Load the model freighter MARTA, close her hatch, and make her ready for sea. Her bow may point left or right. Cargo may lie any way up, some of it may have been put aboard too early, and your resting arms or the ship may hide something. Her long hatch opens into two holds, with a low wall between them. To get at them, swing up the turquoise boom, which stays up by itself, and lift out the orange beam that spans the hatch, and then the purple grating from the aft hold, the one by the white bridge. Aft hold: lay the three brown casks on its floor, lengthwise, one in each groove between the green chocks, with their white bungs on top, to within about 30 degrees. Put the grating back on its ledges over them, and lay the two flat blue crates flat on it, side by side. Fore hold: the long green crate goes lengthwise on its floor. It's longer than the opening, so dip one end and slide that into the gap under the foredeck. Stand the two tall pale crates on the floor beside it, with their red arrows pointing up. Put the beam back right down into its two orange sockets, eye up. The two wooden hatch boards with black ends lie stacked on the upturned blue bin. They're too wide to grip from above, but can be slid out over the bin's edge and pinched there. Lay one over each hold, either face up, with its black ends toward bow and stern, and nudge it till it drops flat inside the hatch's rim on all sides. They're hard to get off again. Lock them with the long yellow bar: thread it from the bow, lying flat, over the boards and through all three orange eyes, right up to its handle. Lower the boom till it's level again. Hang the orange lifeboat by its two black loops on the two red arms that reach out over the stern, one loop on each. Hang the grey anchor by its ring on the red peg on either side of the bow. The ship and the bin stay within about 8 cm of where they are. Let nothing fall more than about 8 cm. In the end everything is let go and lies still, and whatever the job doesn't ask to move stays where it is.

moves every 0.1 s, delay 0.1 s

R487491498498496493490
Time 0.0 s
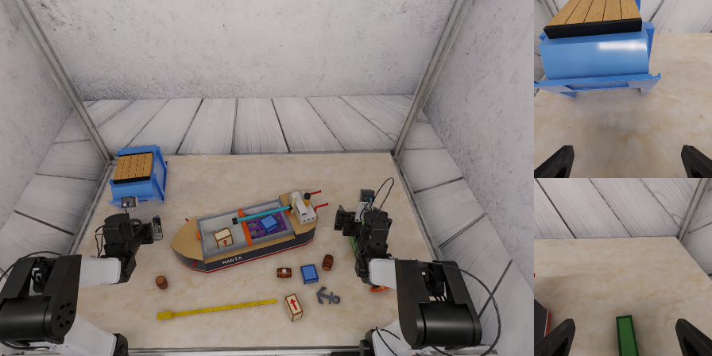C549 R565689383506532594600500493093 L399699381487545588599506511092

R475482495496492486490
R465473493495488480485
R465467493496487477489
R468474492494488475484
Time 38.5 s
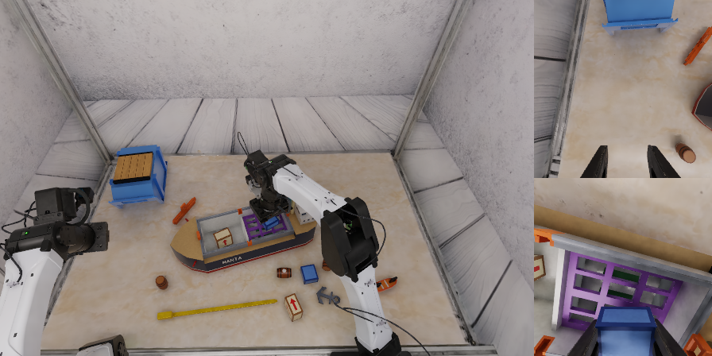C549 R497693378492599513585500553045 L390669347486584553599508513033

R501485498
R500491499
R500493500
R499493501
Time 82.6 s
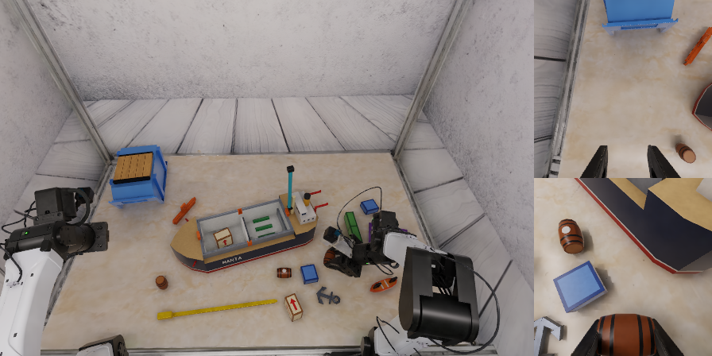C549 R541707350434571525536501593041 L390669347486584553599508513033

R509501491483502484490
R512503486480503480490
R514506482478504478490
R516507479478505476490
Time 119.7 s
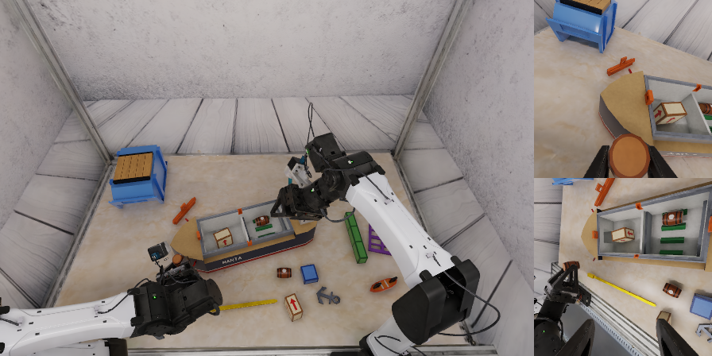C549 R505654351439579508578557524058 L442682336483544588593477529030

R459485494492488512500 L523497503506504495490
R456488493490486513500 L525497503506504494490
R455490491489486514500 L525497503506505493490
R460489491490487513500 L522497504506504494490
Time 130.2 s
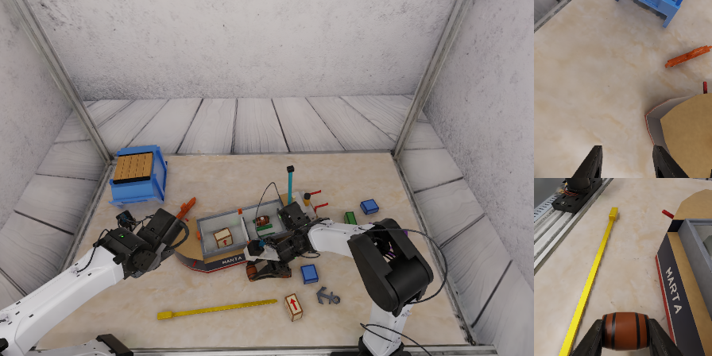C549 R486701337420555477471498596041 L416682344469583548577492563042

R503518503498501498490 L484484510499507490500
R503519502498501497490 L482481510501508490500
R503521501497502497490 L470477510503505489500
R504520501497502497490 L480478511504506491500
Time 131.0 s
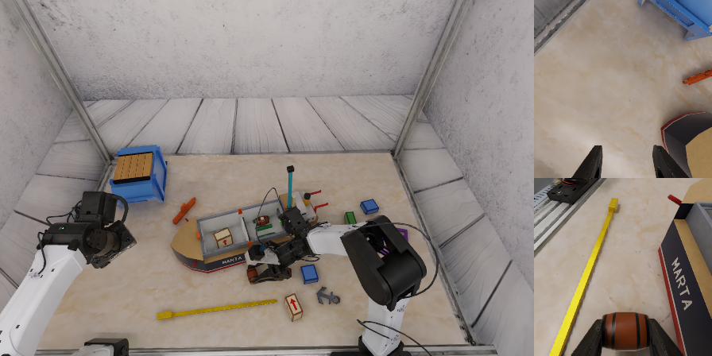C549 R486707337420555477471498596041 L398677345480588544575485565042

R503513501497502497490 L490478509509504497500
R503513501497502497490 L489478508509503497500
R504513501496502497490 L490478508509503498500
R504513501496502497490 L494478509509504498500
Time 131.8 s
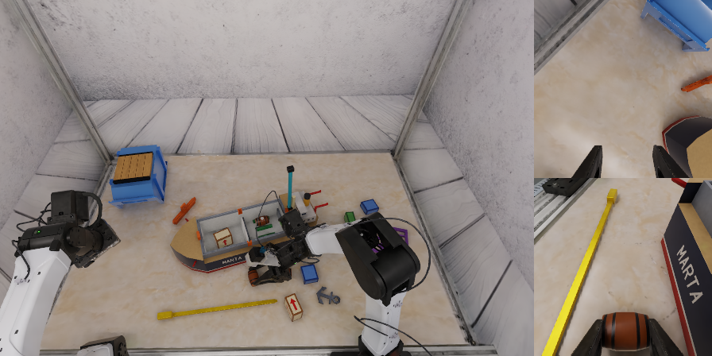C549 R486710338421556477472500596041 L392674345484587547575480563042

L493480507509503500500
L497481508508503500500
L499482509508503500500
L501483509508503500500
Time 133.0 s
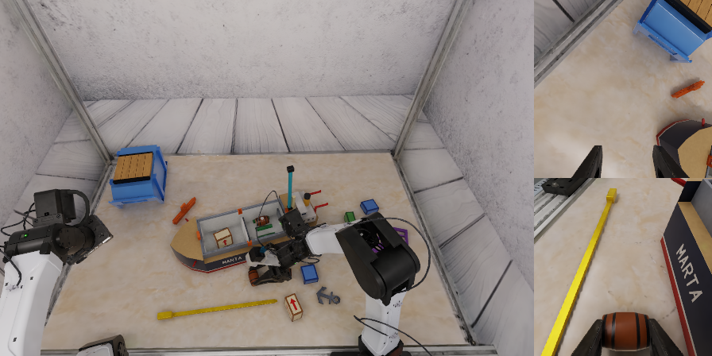C549 R487710338421556477472500596041 L390669346485583554576475560042

hold
hold
hold
R500500500499500500516
R500500500499500500516
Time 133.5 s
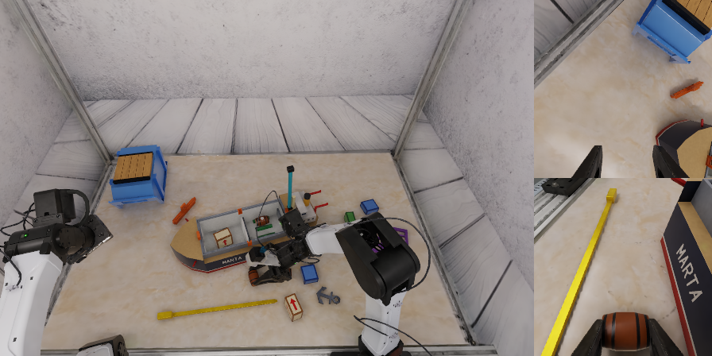C549 R487710338421556477472500596044 L390669346485583554576475560042

R500500500500500500512
hold
hold
hold
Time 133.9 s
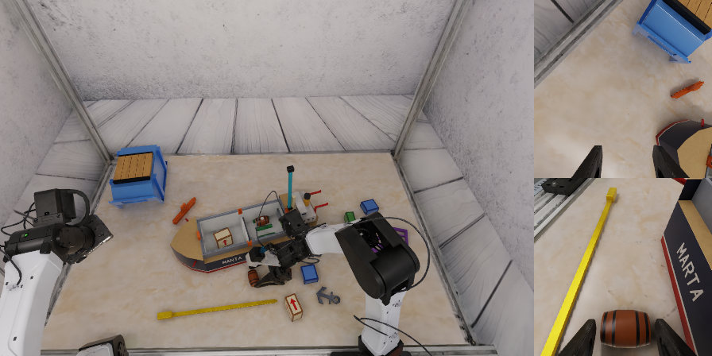C549 R487710338421556477472501596055 L390669347485583554576475560042

R503495500
R506491501
R510484502499500500500
R511477503
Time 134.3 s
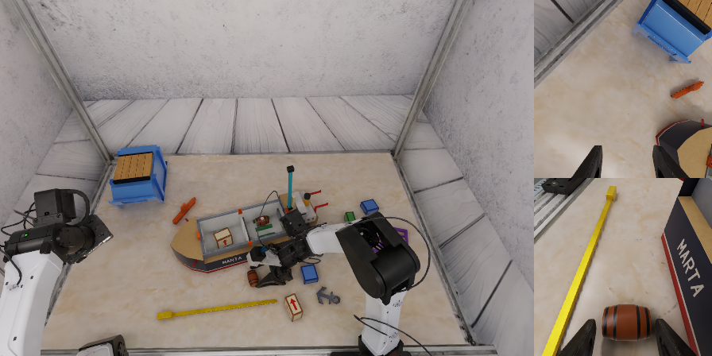C549 R489711338421557476474504596055 L390669347485583554576475560042

R513471505502501500500
R514469505503502499500
R523471504503507496500
R530474504502511492500
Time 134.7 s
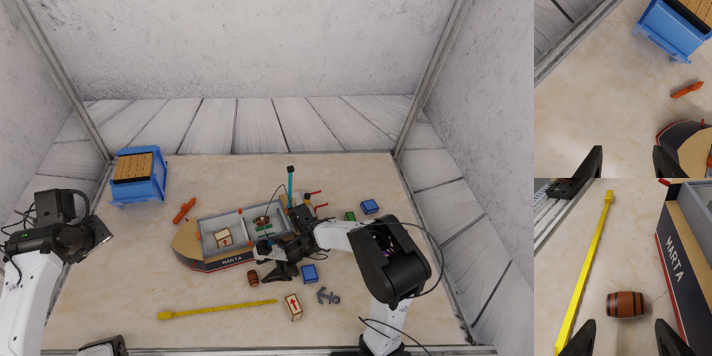C549 R493704340421558479477504597055 L390669347485583554576475560042

R538477505502516489500
R544483502500520486500
R533492498498516488500
R534494498497517488500
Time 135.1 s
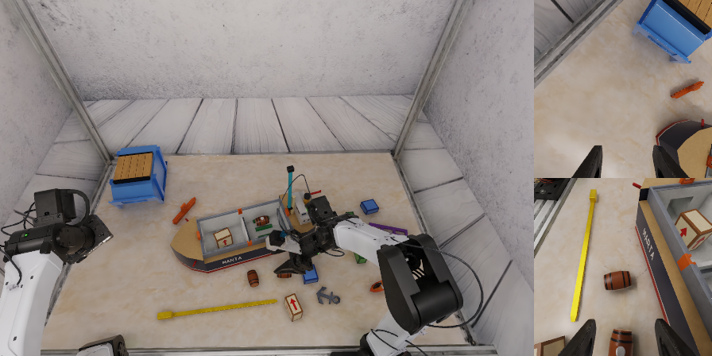C549 R505696343424565495495501600055 L390669347485583554576475560042

R536493500497519487500
R531494500498516490500
R533490501499517490500
R536491500499519489500
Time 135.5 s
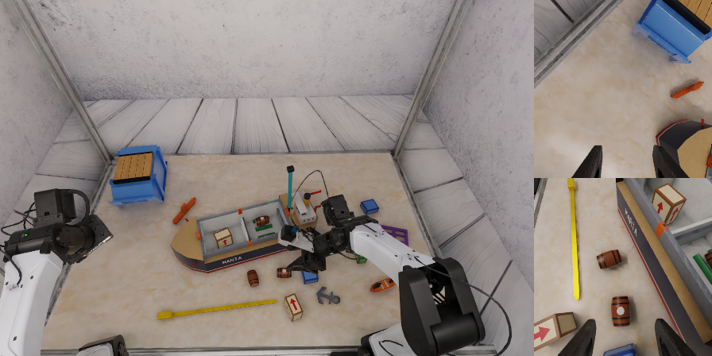C549 R513692344429571506511502599055 L390669347485583554576475560042

R539491501498521488500 L514505497498499499500
R537490501499521489500 L528511495496498498500
R533492500498519490500 L538516492494498497500
R532492501498518491500 L538520488492496497500
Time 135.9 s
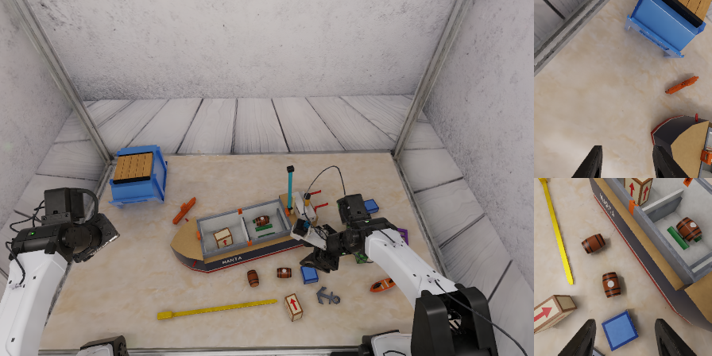C549 R524689345438576520531500595055 L399669348489584554579474556043

R531491501499518491500 L535523485491495499500
R531489503500518491500 L534524485491496500500
R523490503501514493500 L521521487492495501500
R524488505502514493500 L520521487492495502500
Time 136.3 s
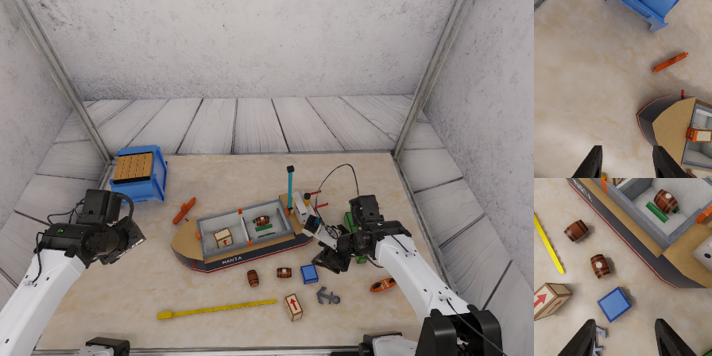C549 R532688345448581527546500589055 L413674346494587550580475554043

R525486506502515493500 L523520488493496503500
R529482508503517493500 L532523487492499504500
R523483507504513494500 L521520488493497504500
R523484506504513494500 L519519488494497505500
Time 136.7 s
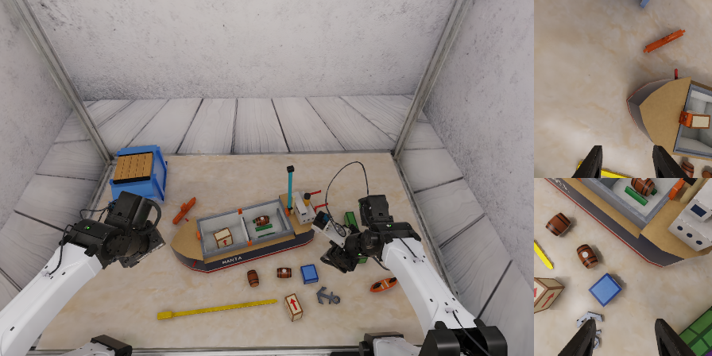C549 R539685345456583533558499581055 L424678345495589545582478552043

R524485506503514493500 L521519488495497506500
R529482507504517493500 L530520488495500506500
R524483507504514494500 L520517490495498506500
R524483506504514494500 L519514492497498506506
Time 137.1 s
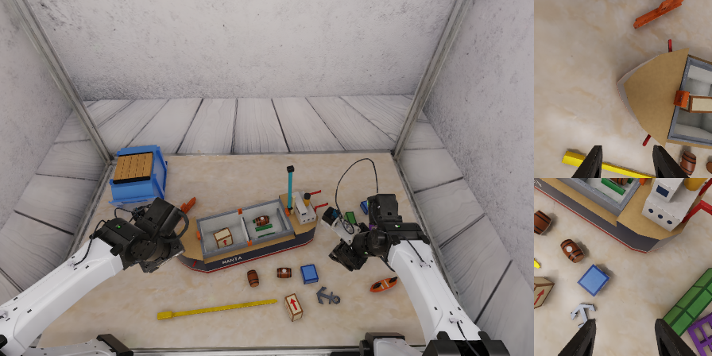C549 R546683346464585538568496573055 L435683342495591541585483550043

R525483506504515494500 L523511494499498506506
R529481507505517493500 L531512493499501506500
R524482506505514494500 L521509495500499506500
R524481506505514493500 L521509496501499506500
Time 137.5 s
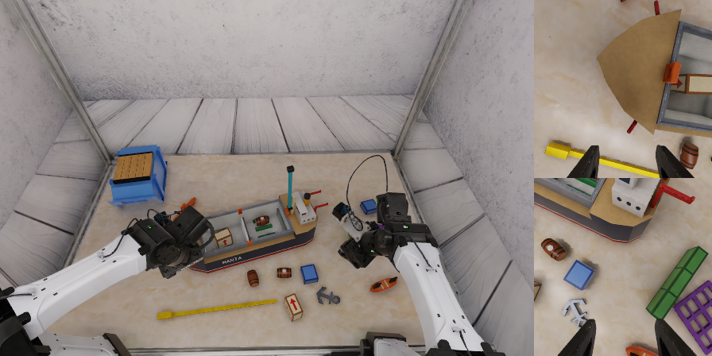C549 R552681347473586543577493563055 L446687340493592538588488546048

R526481506504515493500 L524509497502499506500
R530480507505518493500 L532511496502502507500
R525482506505515494500 L522509497502500506500
R525482505505515494500 L521509497503500506508
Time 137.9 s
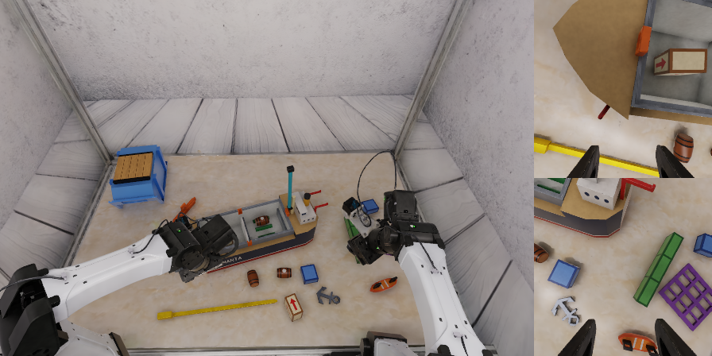C549 R558678348483587546585489552055 L457691338492592538590491542048

R527480506505516494500 L523509497504501507508
R531478507506518493500 L531512495504503508500
R525480506506514494500 L521510496503501507500
R524481505506514493500 L521510498504501507500
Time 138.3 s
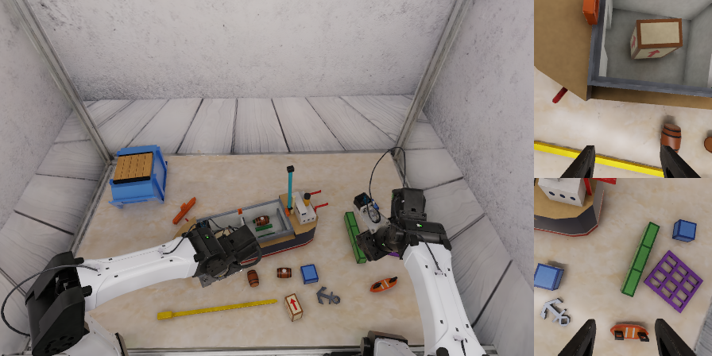C549 R565676349492587549591486540055 L468694337491591540593493537055

R526479505506515493500 L523509498505501507500
R529477506506517493500 L529511496505503508500
R525478506506514494500 L520511496504502507500
R520482505506511494500 L514509497505502507505
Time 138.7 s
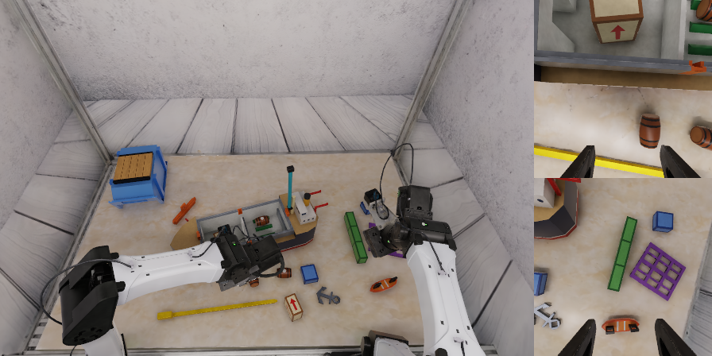C549 R571673349501586551594482528055 L480698336491590542594495532055

R515485504505509495500 L510507499505501506505
R513486504505507495500 L511506499505501506500
R513485504505507496500 L509507498505501506500
R512485505505506496500 L505506499504500506500
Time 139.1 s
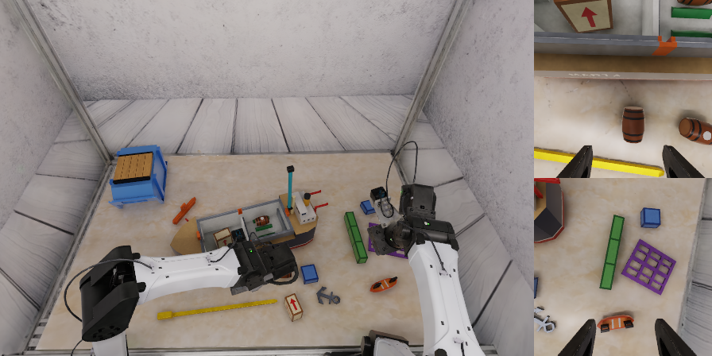C549 R573673349505586550596481523055 L486699335491589545595495530059

R511484505505505496500 L502505499504500506500
R509485505505504496500 L501504500504500506500
R509486505505504496500 L500504500504500506500
R509487504504504496500 L500504499504500506500
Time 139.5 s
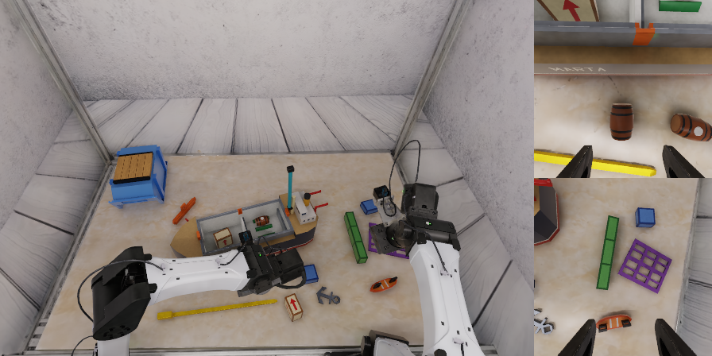C549 R574672349507586551596480520055 L489700334491588546596495528059

R510487505504504496500 L499505499503500506500
R509487505504504496500 L496504499503500506500
R508487505504503496500 L494503500503499506500
R507487504504503496500 L492502500503499506500
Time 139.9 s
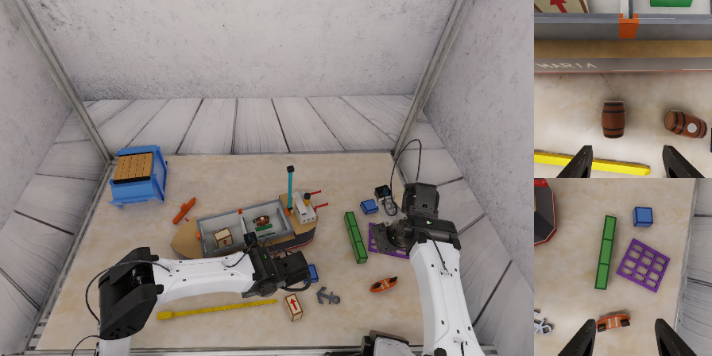C549 R575672350508586551596480519055 L491701334491588547596496527059

R507487504505503496500 L492502500503499506500
R507488504505503496500 L490503500502499506500
R505489504504502497500 L490503500502499506500
R504490504504501498500 L491502500502499505500
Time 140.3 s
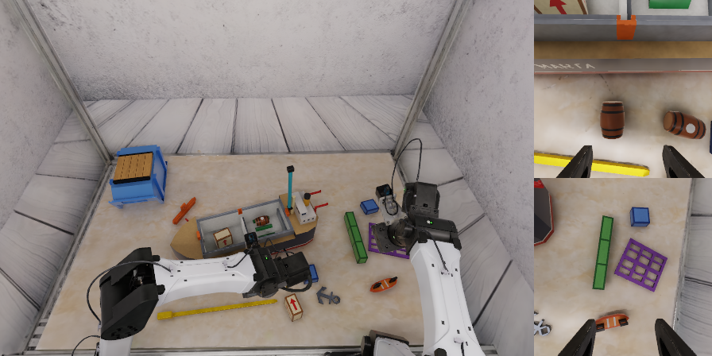C549 R576671350510585551596478517055 L491701334490587548596496527059

R502492503504500498500 L492502499501499504500
R501496502 L494501499501500503500
L496502499
R500502500 L497502499
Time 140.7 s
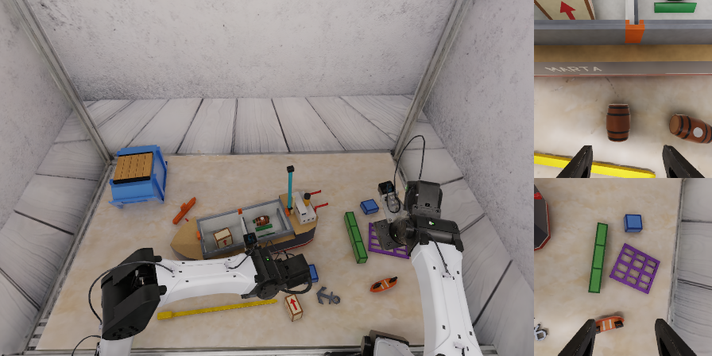C549 R576668351512583555596476515055 L490701335487586549596499528059

R499503500 L498502499
R499504499 L498502499
R499504499 L498502499
R499504499 L498502499
R499504499
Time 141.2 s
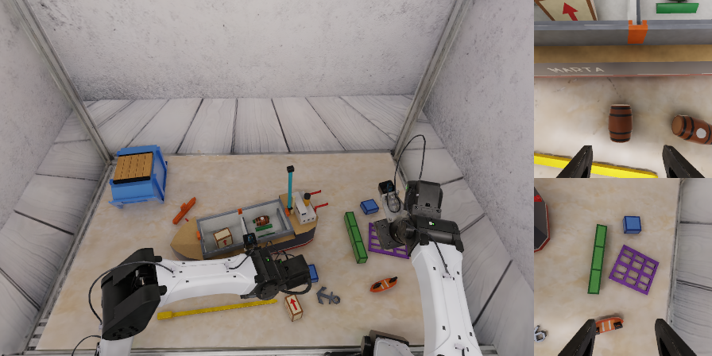C549 R576668351512582555596476515055 L489702334486586549596500528059

R500504499
R500503499
R500502499
hold
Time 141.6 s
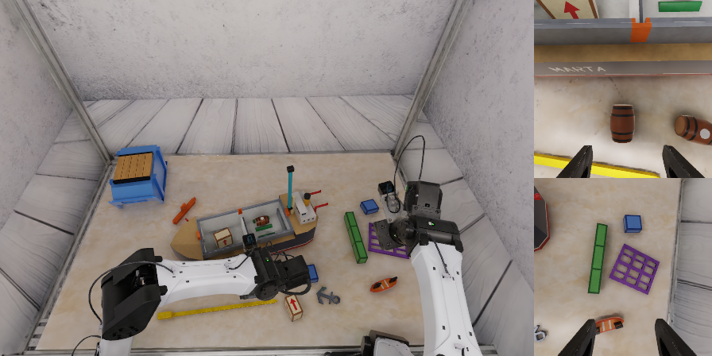C549 R576668351512583555596476516055 L489702334486586549596500528059

hold
L500509503500501499500
L498517506500502499500
L498519507
L501517508500502498500
L503515510500501497500
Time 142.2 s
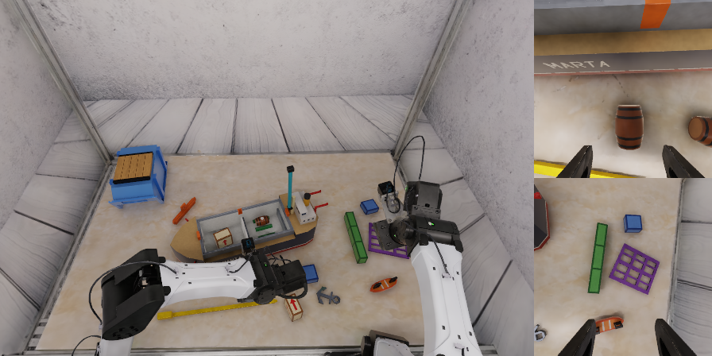C549 R576668351512583555596476516055 L487707334486586549597501526059

L502515510
L501514508
L502512507
L502509506
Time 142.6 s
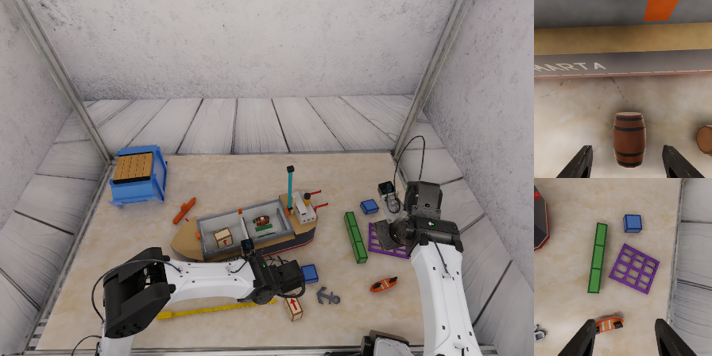C549 R576668351512583555596476516055 L487711335487586550597500526059

L502509506
L501510506
L500510506
L500508505
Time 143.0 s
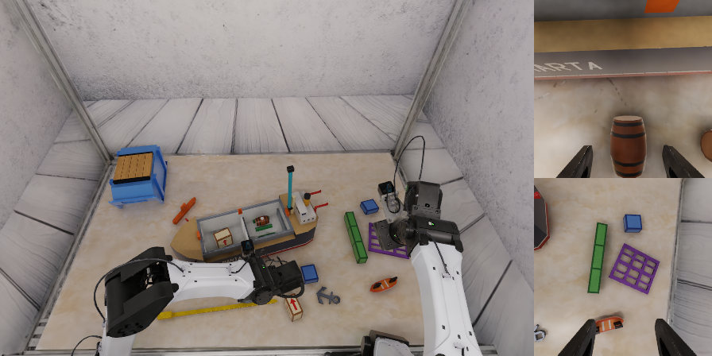C549 R576668351512583555596476516055 L487713336487586550597500526059

L501505505
L502503504
L502503504
L501503503
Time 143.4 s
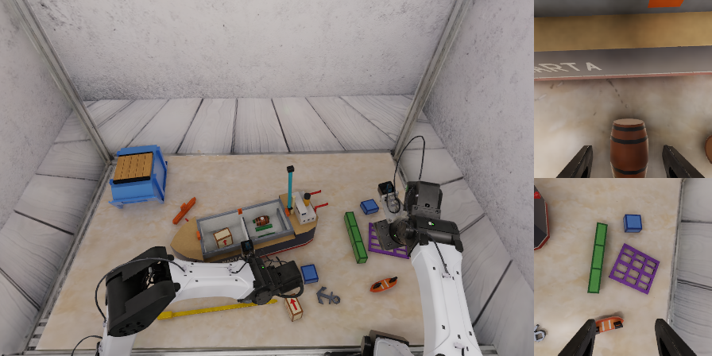C549 R576668351512583555596476516055 L487713336487586550597499525059

L501503503
L501502503
L501502501
L502501500
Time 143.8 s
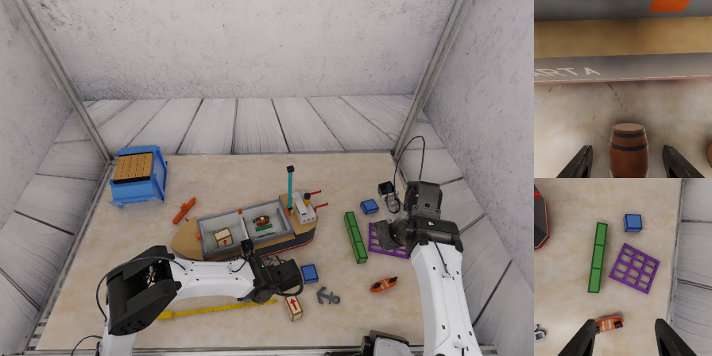C549 R576668351512583554596476516055 L487714337487586550597499526059

hold
hold
hold
hold
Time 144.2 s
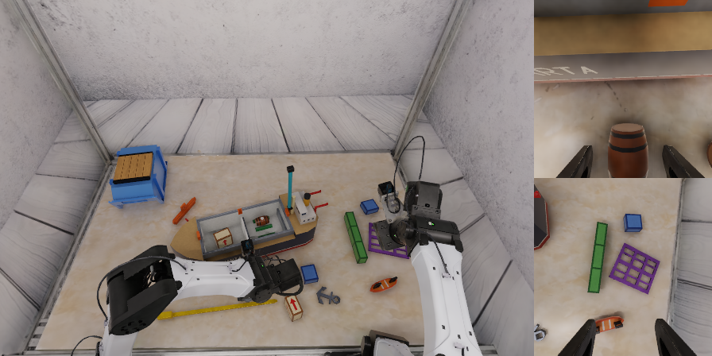C549 R576668351512583554596476516055 L487714337488586549597499525059

hold
L500498501
L500497503
L500498502
L500498502
L501498501500500500461
L501498501500500500461
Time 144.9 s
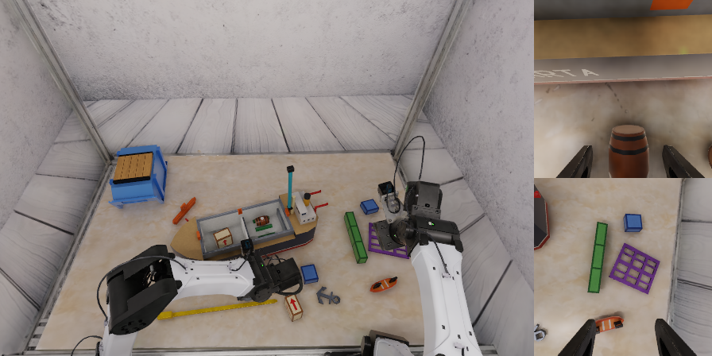C549 R576668351512583554596476516055 L486714338487586549597500526042

L501498501500500500478
L501498501500500501491
L500498501500500501492
L499499500500500501492
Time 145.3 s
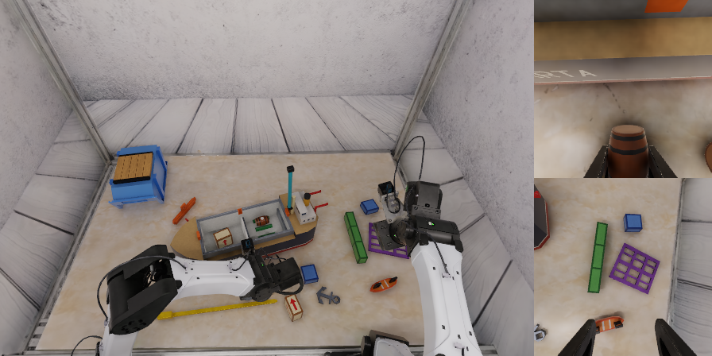C549 R576668351512583554596476516055 L487714338488586549597499525029

L498495500
L497490499
L499481500
L500473500
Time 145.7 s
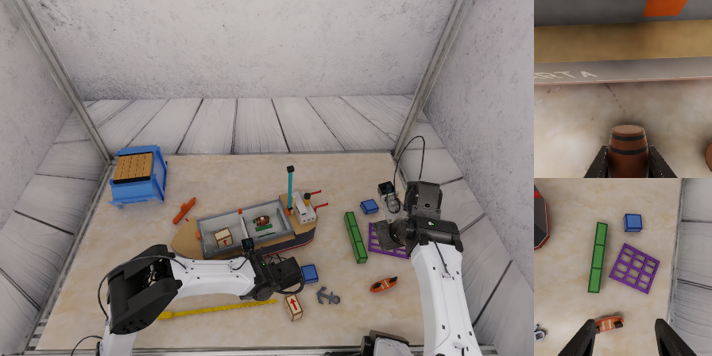C549 R576668351512583554596476516055 L487713338486587548597501525029

L500474501
L499478500
L498483500
L499486500
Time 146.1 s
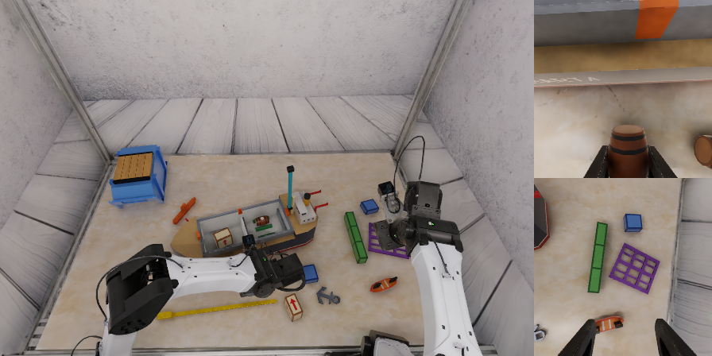C549 R576668351512583554596476516055 L487710338485587548597503525029

L501487501502500497490
L501487501502500497490
L502487501502500497490
L501488501502500497490
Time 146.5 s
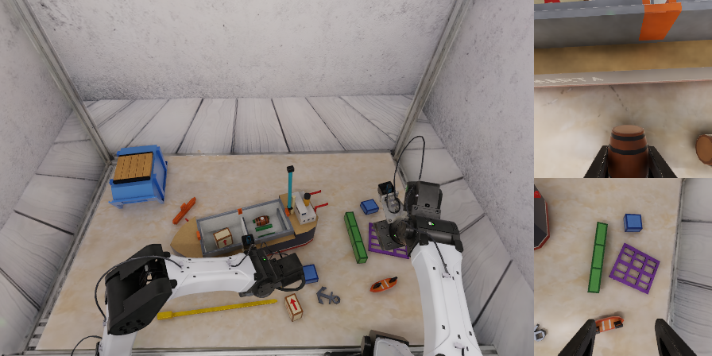C549 R576668351512583554596476516055 L487708338486587548597502525029

L501493501
L500498500
hold
hold
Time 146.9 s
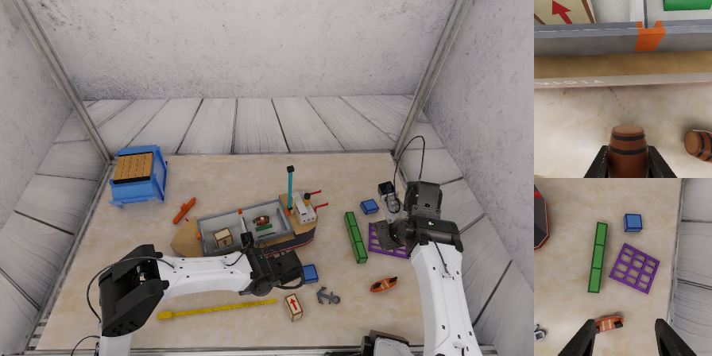C549 R576668351512583554596476516055 L487706338488586549597499525029

hold
L500499500502508502490
L500498499504516504490
L500496499506523505490
L502493501508526505490
L507491501509528505490
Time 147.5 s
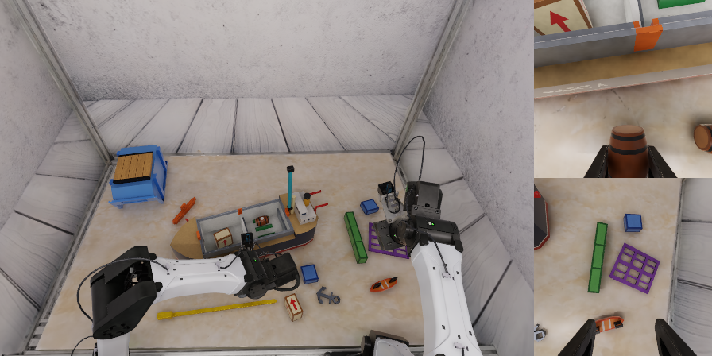C549 R576668351512583554596476516055 L484706337491585552599504510029

L509491501510528506490
L509492501511528506490
L509492501511528507490
L509492501512527507490
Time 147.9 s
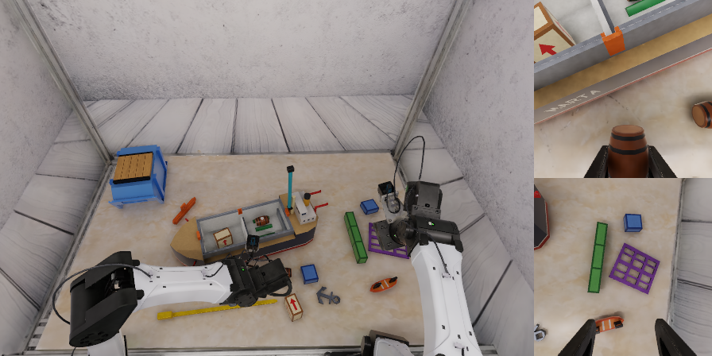C549 R576668351512583554596476516055 L484704336500581559598512484029

L510491501513527507490
L510490501514526507490
L510490501515526508490
L511488502516525508490
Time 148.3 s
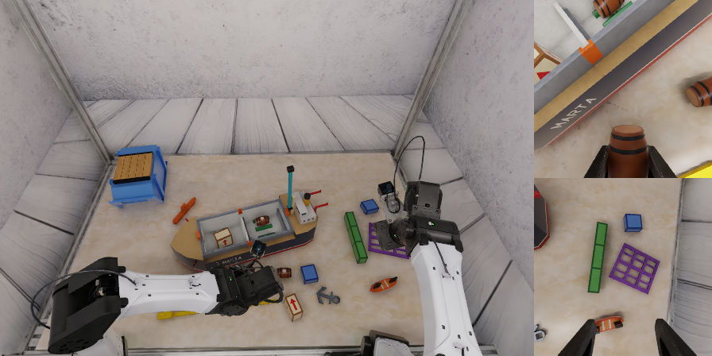C549 R576668351512583554596476516055 L484702336508575565589524462029

L511488501516525508490
L511488501517524508490
L511487501517523508490
R485501498497500506500 L511487501517521508490
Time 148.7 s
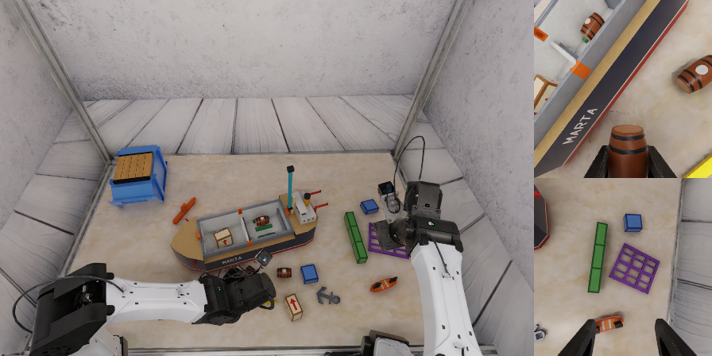C549 R576668351512583554596476516055 L483701335516568572574539446029

R469502495494499511500 L511486501516519507490
R464502494493499514500 L511487501514516505490
R457497495493498516500 L510487501514515505490
R455494495493499517500 L510487500515515506490
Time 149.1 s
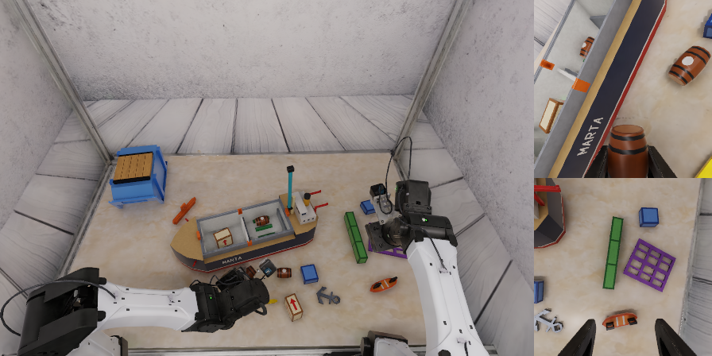C549 R569671349504588548597486519055 L484699335522561576560553440029

R458494495493498515500 L510488500514513505490
R456495494492499515500 L510488499514513505490
R455495492490499515500 L509487500515514505490
R458494493491499514500 L509487499514512504490
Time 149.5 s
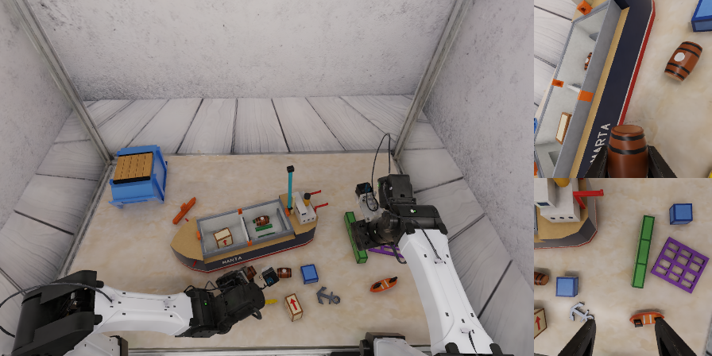C549 R556671348491591540597499523055 L484698335526555579545566439029

R457494493490500514500 L509486499514512504490
R455494492488500513500 L511484499515512504490
R458494492489500512500 L509486499514511504490
R457494491487501512500 L509486499515511505490
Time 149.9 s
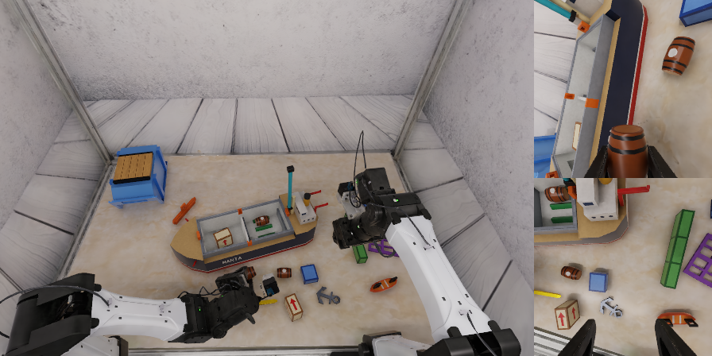C549 R543670347481594529596512526055 L483697335530549582531576443029

R456495489486501511500 L509485498516511505490
R458494491487501510500 L509485498514510504490
R457494490486501510500 L508484498515510504490
R456494489484501509500 L509482498516510505490
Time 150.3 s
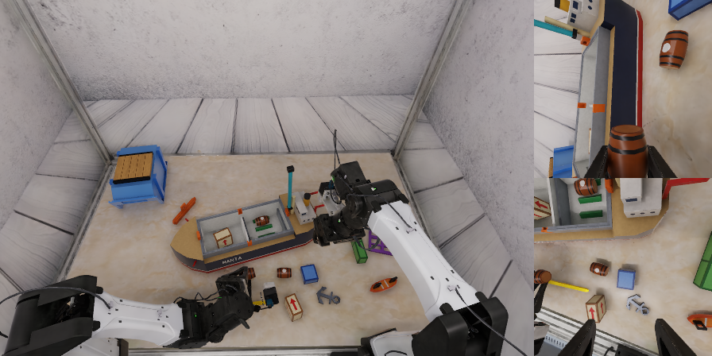C549 R531670345473595518594522524055 L483695334533543584516585451029

R459493489485501508500 L508483498515509504490
R457494488484501507500 L508483497515509504490
R456494486482501505500 L508483498516508505490
R460494487484501505500 L507485497515507504490
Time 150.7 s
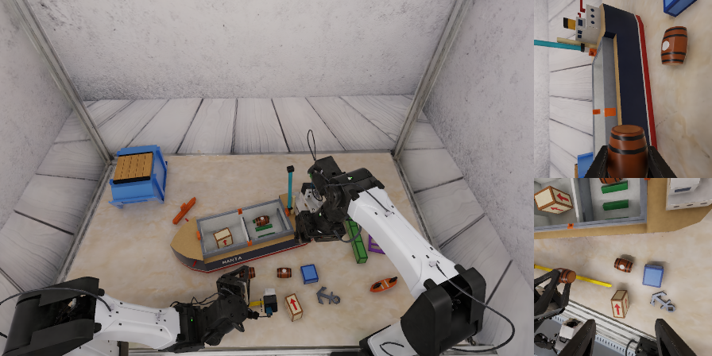C549 R518670344469595504593530522055 L483693334536535586502592461029

R459495487482501503500 L507485497515507505490
R459495485481502502500 L507487497516507507490
R462493487483501502500 L506489497514506506490
R462496485483501501500 L506490496515506507490
